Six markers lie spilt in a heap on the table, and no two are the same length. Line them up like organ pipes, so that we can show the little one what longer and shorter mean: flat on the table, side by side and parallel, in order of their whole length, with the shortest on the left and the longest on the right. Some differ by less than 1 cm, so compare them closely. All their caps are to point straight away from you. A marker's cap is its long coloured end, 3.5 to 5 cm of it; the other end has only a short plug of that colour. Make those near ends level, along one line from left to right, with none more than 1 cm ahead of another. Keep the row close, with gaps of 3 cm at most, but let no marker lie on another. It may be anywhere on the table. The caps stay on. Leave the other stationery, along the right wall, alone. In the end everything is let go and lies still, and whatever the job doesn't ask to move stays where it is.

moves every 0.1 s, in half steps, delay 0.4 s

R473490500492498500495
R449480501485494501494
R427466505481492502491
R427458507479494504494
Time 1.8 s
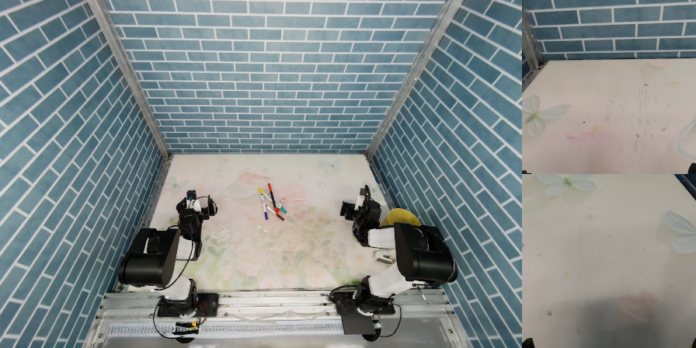C550 R608703379518548586598497481090 L437689377486519597599505513090

R433470500472498504491
R435482490467498503494
R436486484467500503491
R434482484467498503494
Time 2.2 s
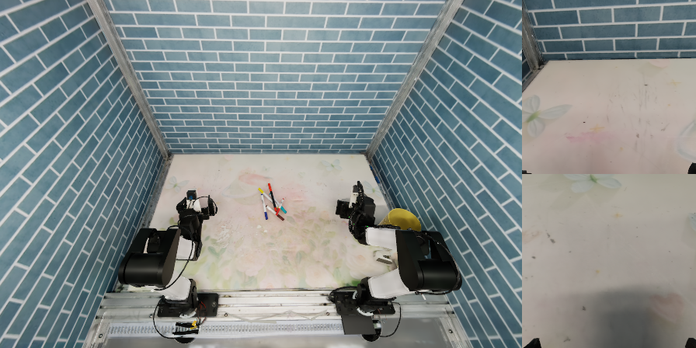C550 R597698381511552584599496489080 L437689377486519597599505513090

R434478485469498501491
R435474488471498502494
R436480486469498501492
R436488484467498501494
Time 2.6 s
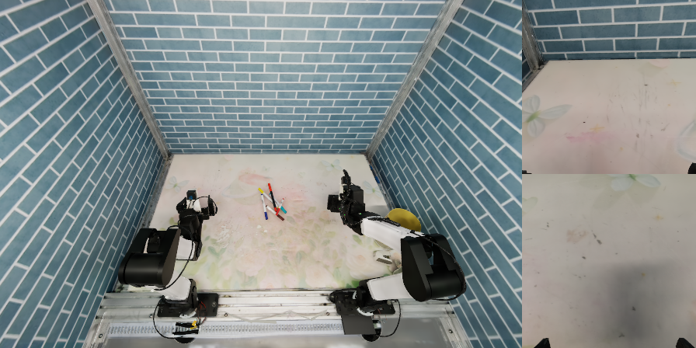C550 R586694382507562578600497494071 L437689377486519597599505513090

R434492484465496501491
R434488484467496501494
R434486484467494501491
R432484483467494503494
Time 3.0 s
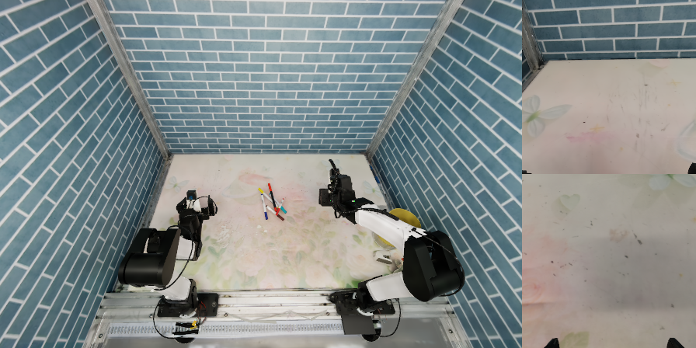C550 R573687383501570572600498500061 L437689377486519597599505513090

R430484483467492503491
R429484480466492505494
R427486478466490505491
R427486478466490505494
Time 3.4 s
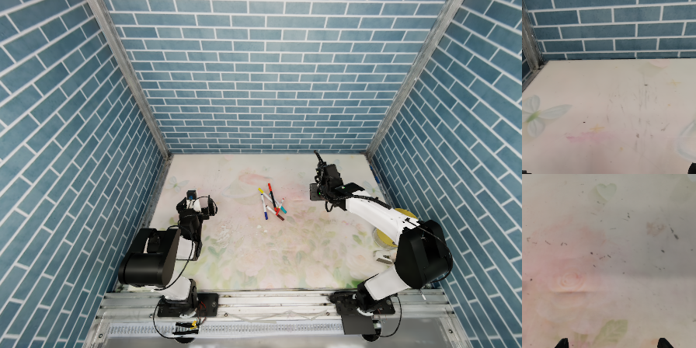C550 R560682383497579562600500506048 L437689377486519597599505513090

R425486477468490505491
R426484476468488505494
R452496475473492502500
R458496475473494500494
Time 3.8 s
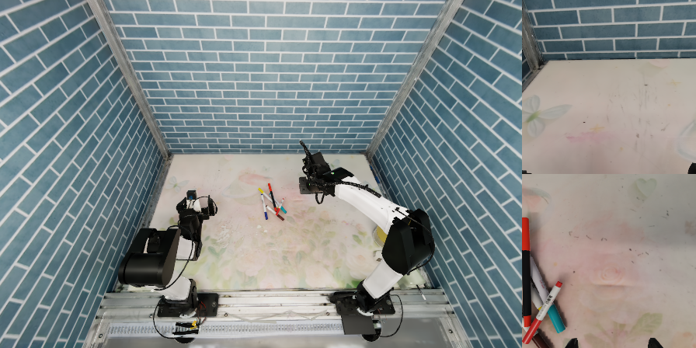C550 R547677384490585552599504512038 L437689377486519597599505513090

R462500475473494500494
R455494480477494501500
R468500479481494502500
R476502476482496500494
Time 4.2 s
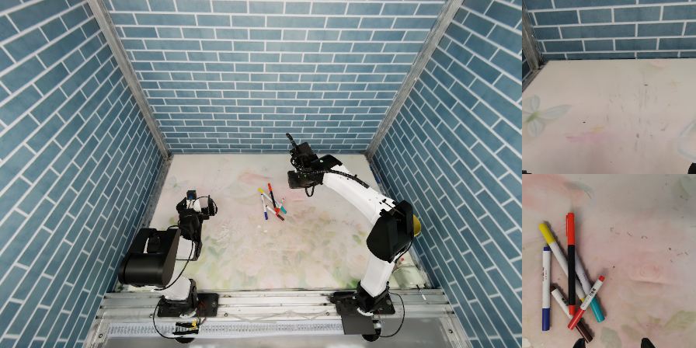C550 R537673384485589543598508517030 L437689377486519597599505513090

R480502479482496500494
R477500485484496500500
R477504483485496501500
R480506481486496499500
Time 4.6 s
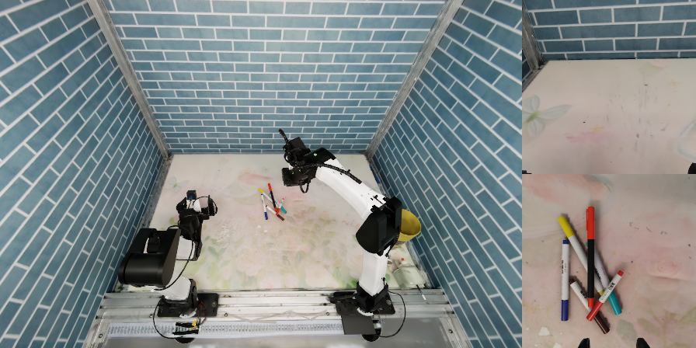C550 R531671383483591537598511519024 L437689377486519597599505513090

R481504484486498499500
R481502486488498499500
R483504486487498501500
R489508483488498499500
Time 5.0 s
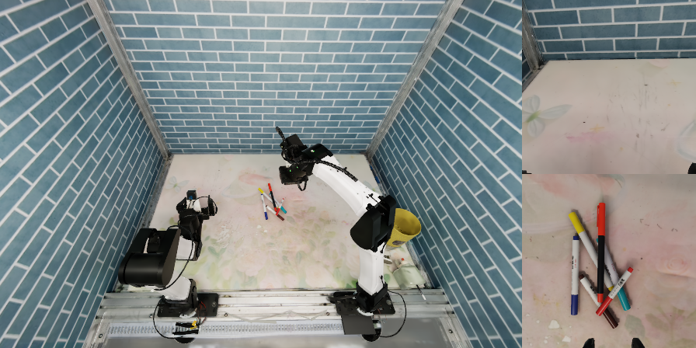C550 R528670383481592534597512521022 L437689377486519597599505513090

R493510486488498499500
R495510487490500498500
R497510487492500498500
R497508487492500498500
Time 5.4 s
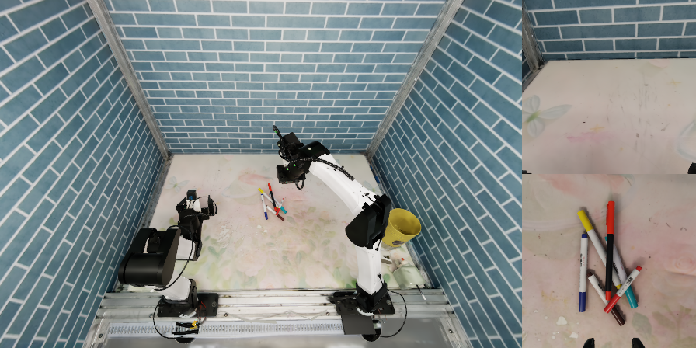C550 R526669384480593532597514522022 L437689377486519597599505513090

R496508489492500498500
R496508491494500499500
R497506493
R499504496
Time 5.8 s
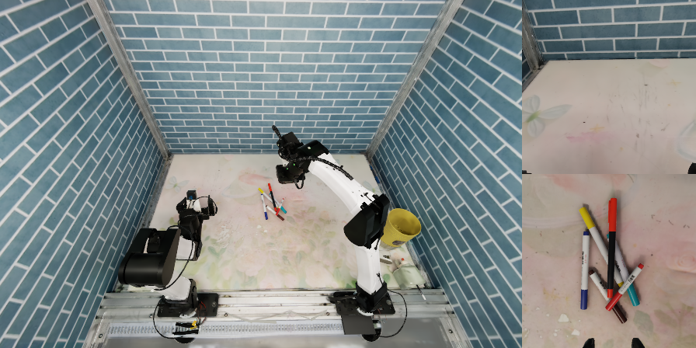C550 R526669383480593531597514522022 L437689377486519597599505513090

hold
hold
hold
hold
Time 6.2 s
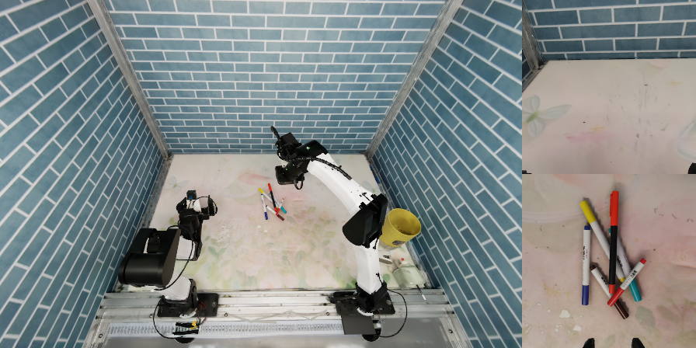C550 R525670382480594528597514521022 L437689377486519597599505513090

R494526511501500496500
R487548520499502494500
R481570531500502490500
R480582535501502488500
R483580539503504488500
R485574540505504489500
R487566540506506489500
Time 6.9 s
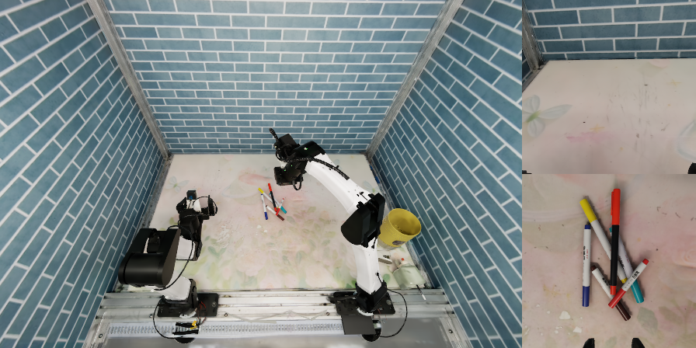C550 R523673383481594527597513521022 L437689377486519597599506513090

R488554538506504489500
R488538536508504492500
R492514529509504496500
R497508524509504496500
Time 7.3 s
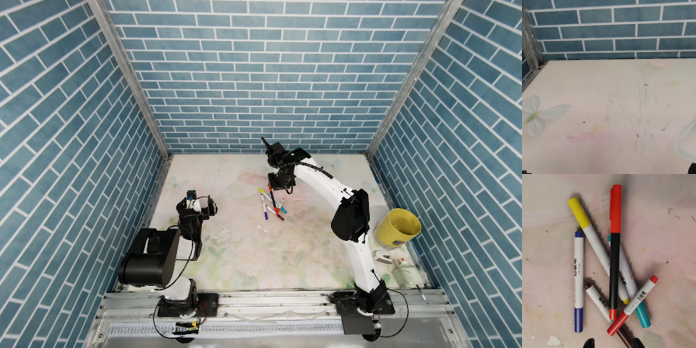C550 R520689387488596524598507520022 L437689377486519597599506513090

R497508522509502496500
R495512523509502496500
R497516522507502495500
R498516520507502495500
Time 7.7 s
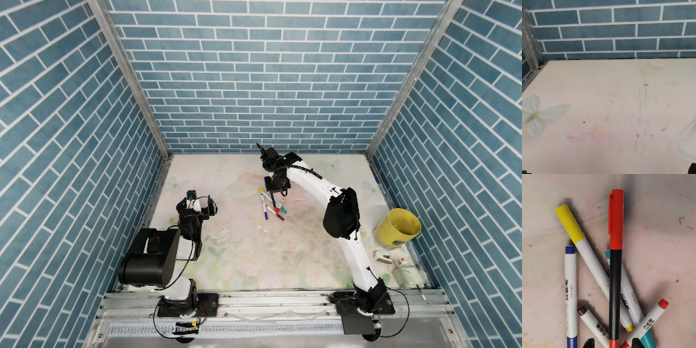C550 R518695390491597524598504519022 L437689377486519597599506513090

R498512520507502495500
R498510520507502495500
R498508520507502495500
R500502516507502495500
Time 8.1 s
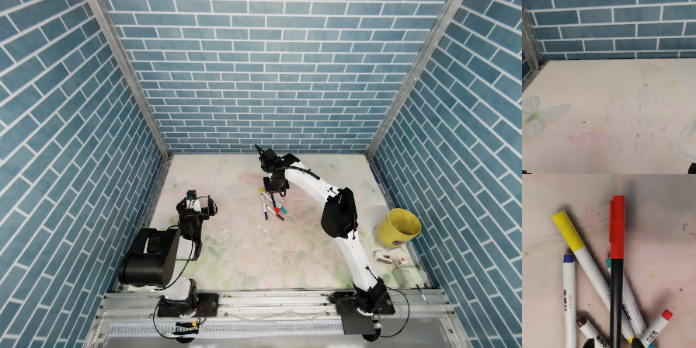C550 R517698391492597524598503519022 L437689377486519597599505513090

R503498515507502497500
R504494511507502497500
R502494511505502497500
R504494511505502497500
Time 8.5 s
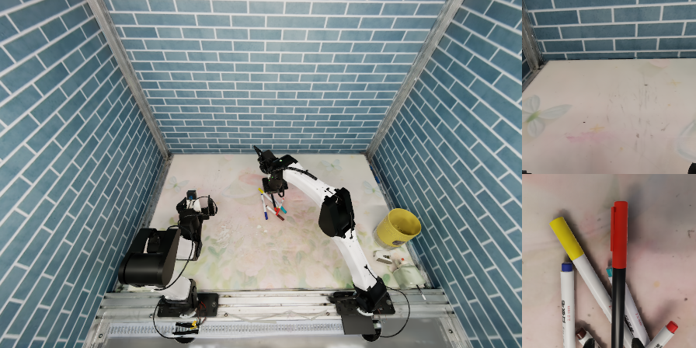C550 R517700392493597525598502519022 L437689377486519597599505513090

R504494511505502497500
R505500505
R505500503
hold
hold
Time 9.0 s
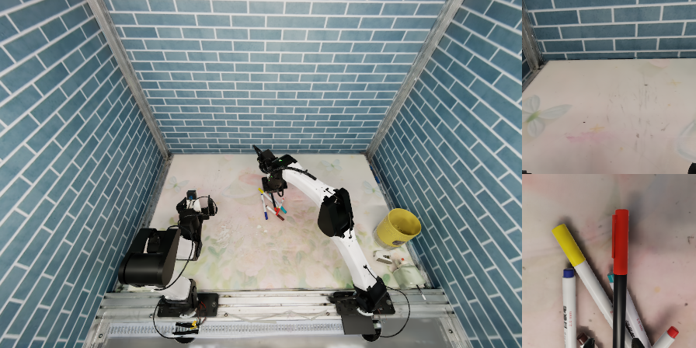C550 R516700393493596526598502519022 L437689377486519597599505513090

hold
hold
R501522504
R501540506
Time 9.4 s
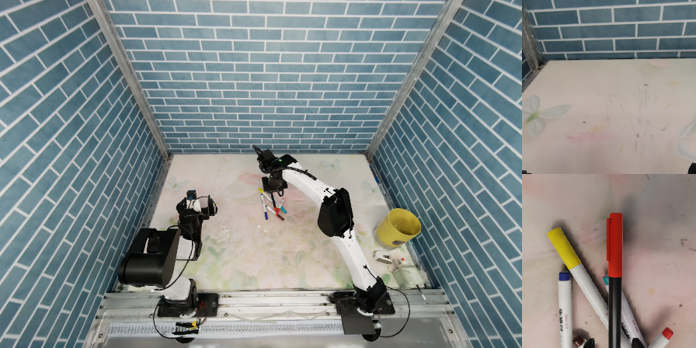C550 R517700394495596527598500518022 L437689377486519597599505513090

R501542506
R502548509
R501542513
R501538515
R501536513
R502530509
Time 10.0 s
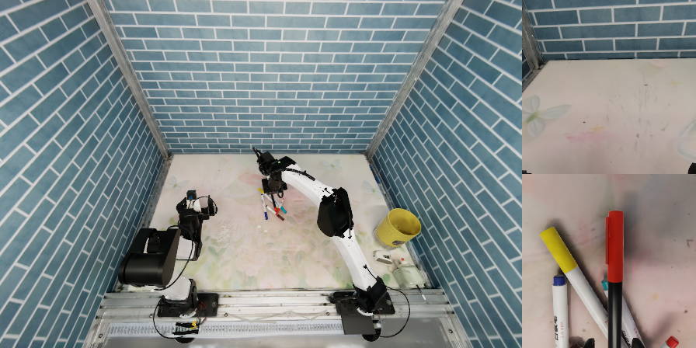C550 R517704394496596527598499518022 L437689377486519597599505513090

R503526507
R503526507
R505526507
R505528505
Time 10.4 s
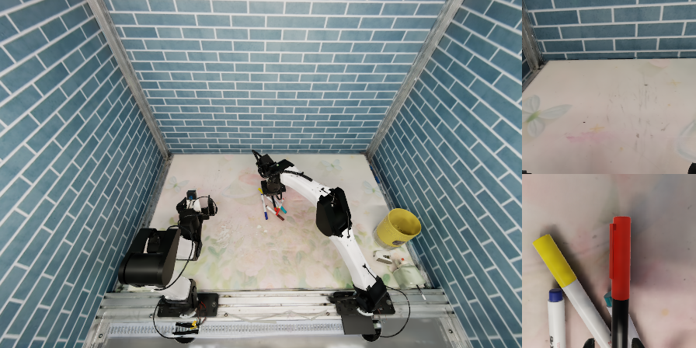C550 R516709395495596528598500518022 L437689377486519597599505513090

R507528506
R507522506
R507522504
R508522502
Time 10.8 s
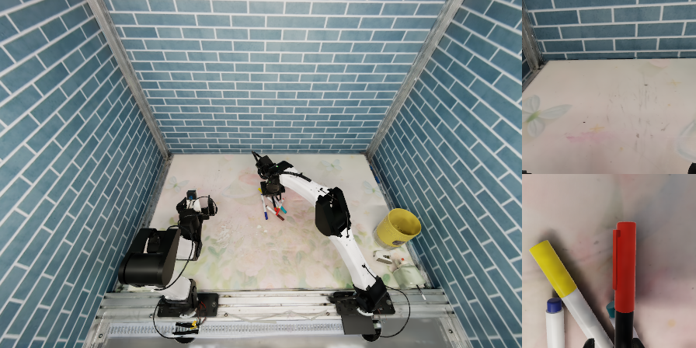C550 R515710396495596528598500518022 L437689377486519597599505513090

R510518500
R510514500
R508510502
R503502503
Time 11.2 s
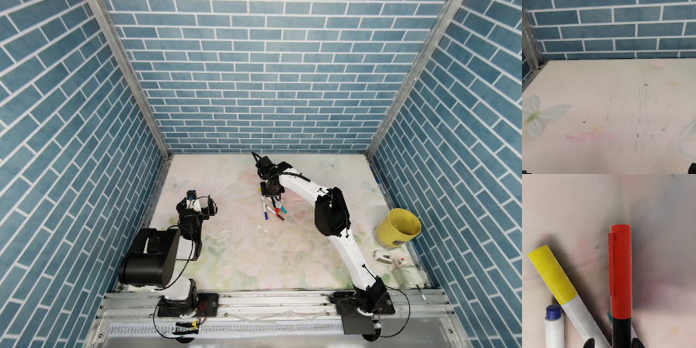C550 R515711397495596528598500518022 L437689377486519597599505513090

hold
R500502498
R501502496
R501502496
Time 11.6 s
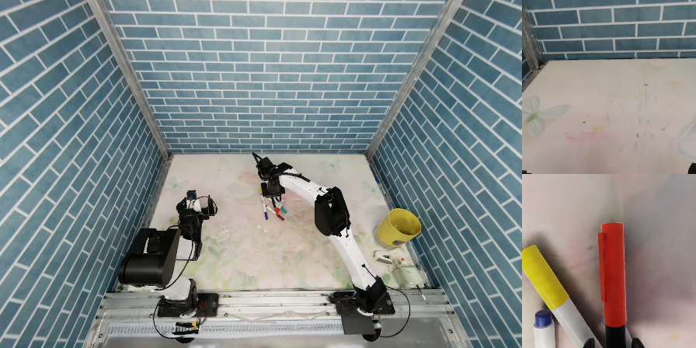C550 R516713397495596528598500518022 L437689377486519597599505513090

R501502496
R501502496
R501502496
R501502496
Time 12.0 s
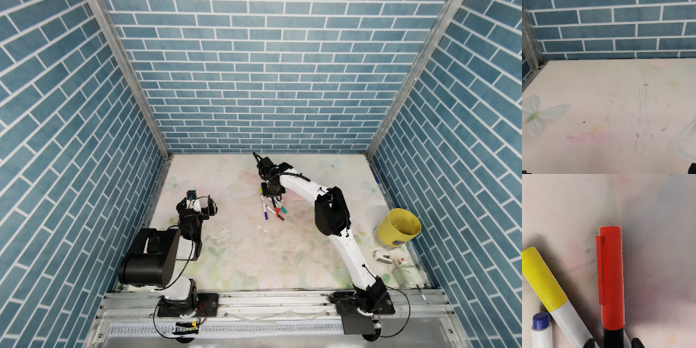C550 R516713397495596528598500518022 L437689377486519597599505513090

R501502496
R501502496500500500479
R501502496500500500479
R501500496498502500492
R500498498498502500492
R500470498502500502492
R498442498503500503492
R499414496507500506492
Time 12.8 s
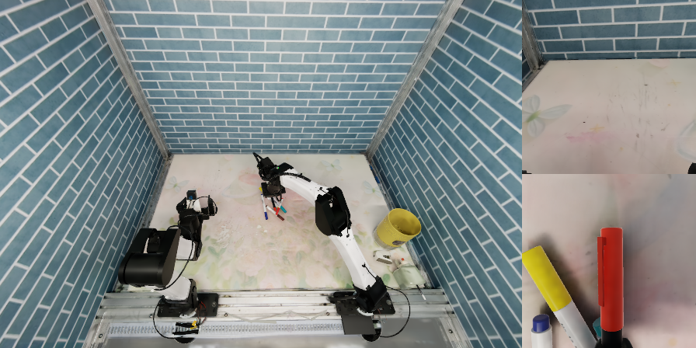C550 R516713398494596529598500519009 L437689377486519597599505513090

R499386496510500508492
R498378481514502511492
R496372464517504514492
R500396445516506512492
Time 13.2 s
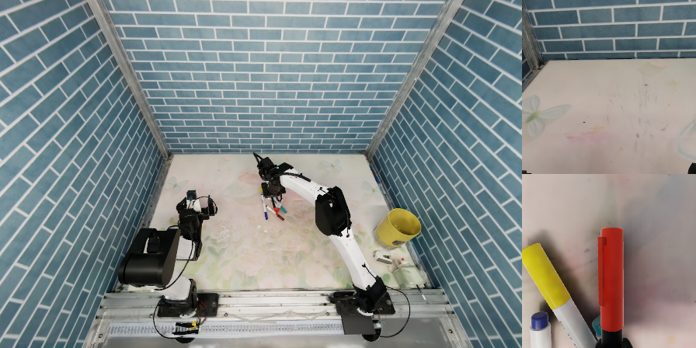C550 R517713396496597526598499519009 L437689377486519597599505513090

R496426434514508511492
R493452431514508509492
R494462435514510509492
R494458441518512510492
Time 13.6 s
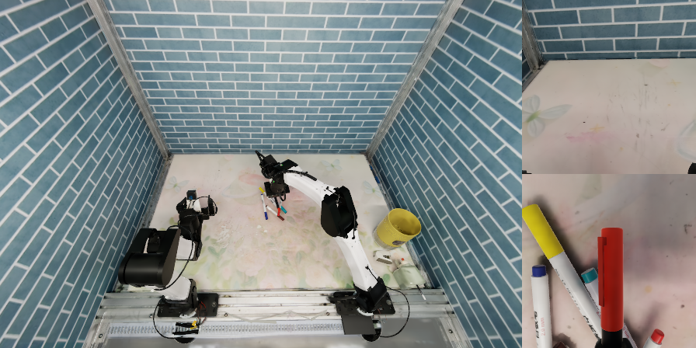C550 R521703389496597525598500518009 L437689377486519597599505513090

R495450448520514513492
R493450447520514513492
R493452447518514512492
R496458444518514512492
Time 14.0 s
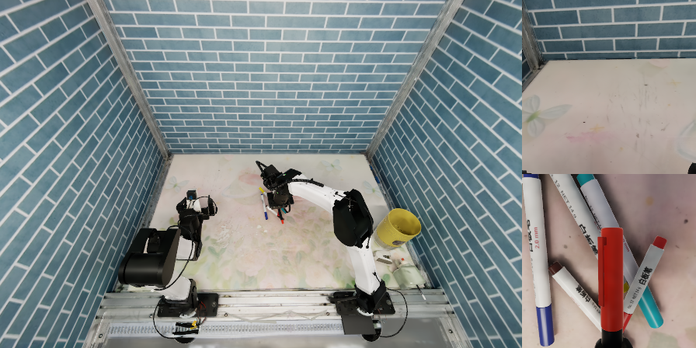C550 R523705372498598521599498517009 L437689377486519597599505513090

R498462442516514510492
R499464440516514510492
R496464442516514510492
R499466438514514509492
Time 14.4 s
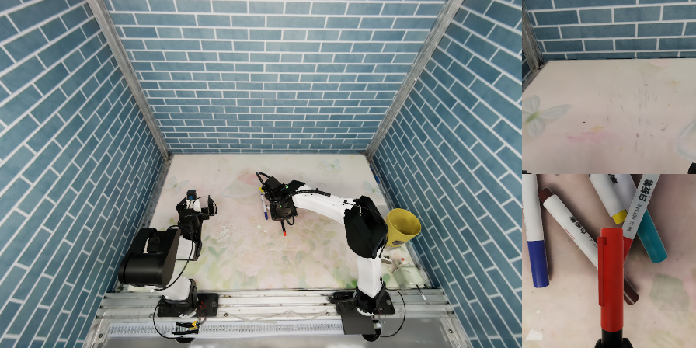C550 R525704361499598522599498514009 L437689377486519597599505513090

R499468438514516509492
R501468439514516509492
R502472437512516509492
R502482443512516511492
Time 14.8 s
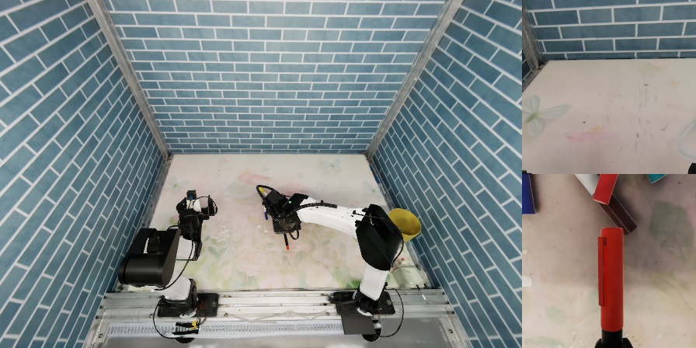C550 R528705347500598521599497511009 L437689377486519597599505513090

R503492447512516509492
R498490473512514509492
R489500495514512511492
R483506513513510513492
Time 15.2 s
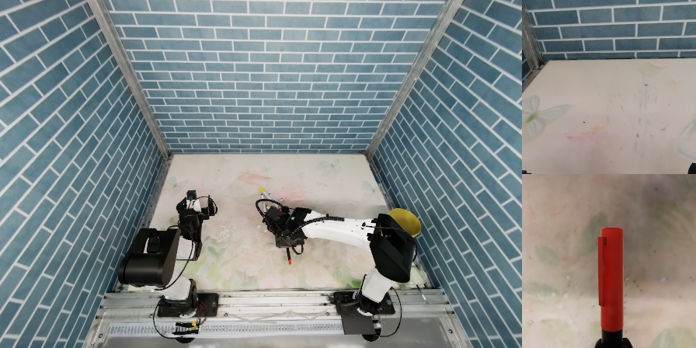C550 R529705332501598522600497507009 L437689377486519597599505513090

R484510515514506511492
R482510517514504511492
R478508518514504511492
R480508518512504509492
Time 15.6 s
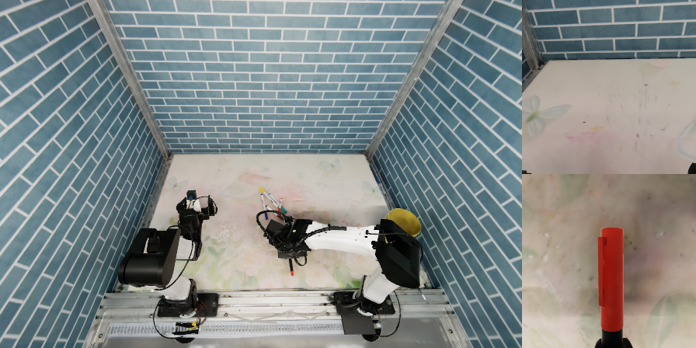C550 R532709326503598521600497503009 L437689377486519597599505513090

R480508516513504507492
R482506517511502506492
R484504515511502506492
R484504515511502506492
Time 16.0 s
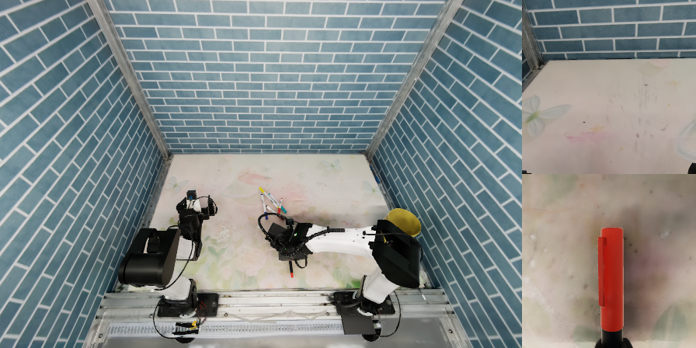C550 R532713326501598522600498503009 L437689377486519597599505513090

R484504515511502505492
R485502513509502504492
R486502509507502504492
R489500506505502503492
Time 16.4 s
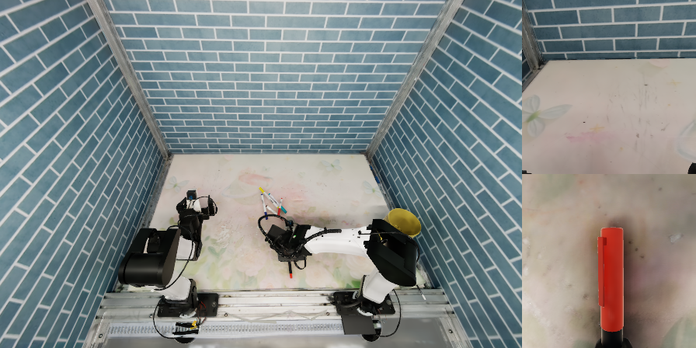C550 R531715327500597523600499502009 L437689377486519597599505513090

R489498504505502503492
R489498504
R489498504
R491498504
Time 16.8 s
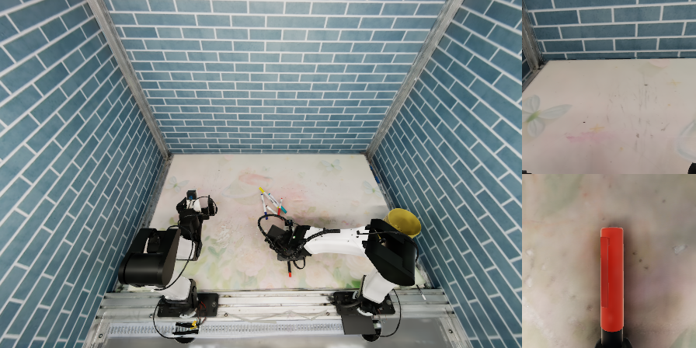C550 R531716328500597525600500502009 L437689377486519597599505513090

R491498502
R493496503
R498496502
R498496502
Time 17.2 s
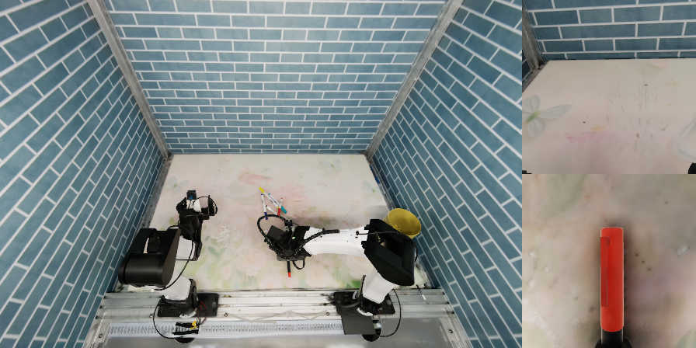C550 R530716328500596527600500501009 L437689377486519597599505513090

R498496502
R500496502
R500496502
R500496502
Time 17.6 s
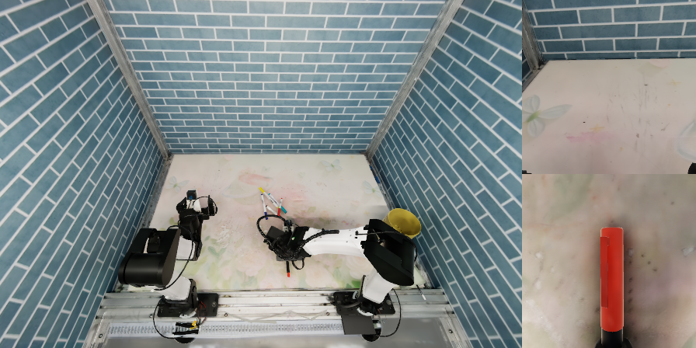C550 R530716328499596527600501501009 L437689377486519597599505513090

R500496502
R500496502
R500496502
R500496502
R500496502500500502516
R500494502500500502516
R500488502500500502513
R500482502
R498454502
R495426503
R490410516
R492410525500498502500
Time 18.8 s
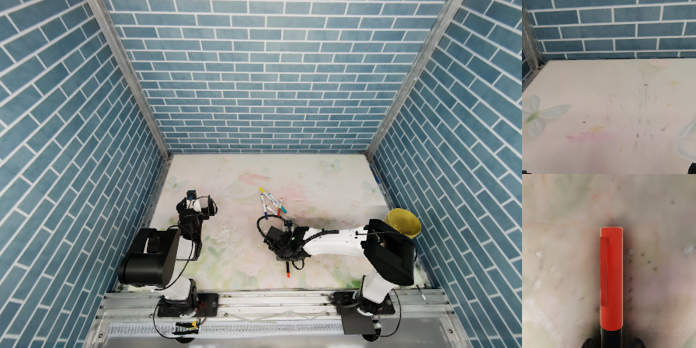C550 R530716328500596527600500501024 L437689377486519597599505513090

R491442543497494497500
R491468559495492495500
R485492568493490492500
R479510569493486492500
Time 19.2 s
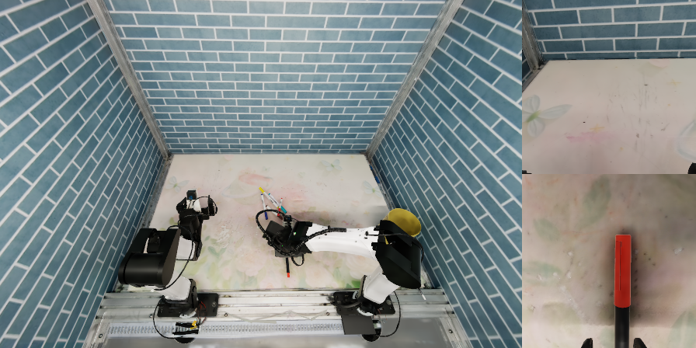C550 R526704330496596528600504501024 L437689377486519597599505513090

R472514570493484494500
R470510573494484499500
R467506577494486499500
R467506577494486499500
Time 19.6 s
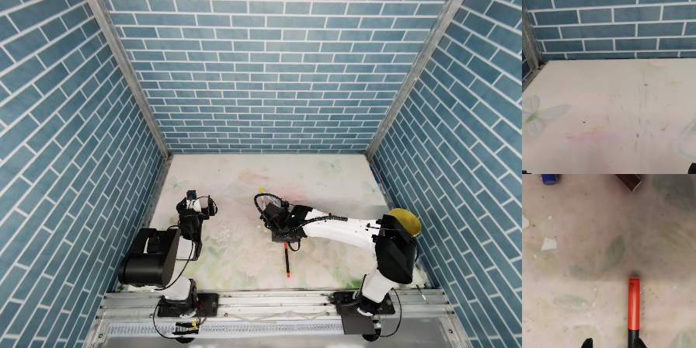C550 R524700342497596529600502501024 L437689377486519597599505513090

R467508575494486499500
R470512573492484498500
R472514572492484498500
R472514574492486498500
